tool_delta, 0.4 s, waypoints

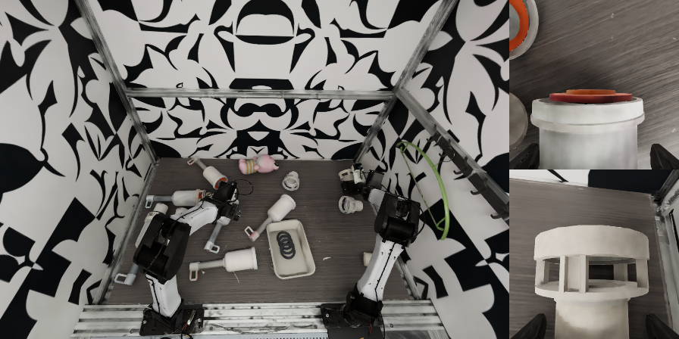R 525 869 663, -1 66 75, 99 -9 9, 80. L -90 851 500, 9 85 51, 94 10 -33, 87. Camera 900, 3 76 65, 100 -4 0

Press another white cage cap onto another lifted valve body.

R500500500500500500501 L489497505500498499501
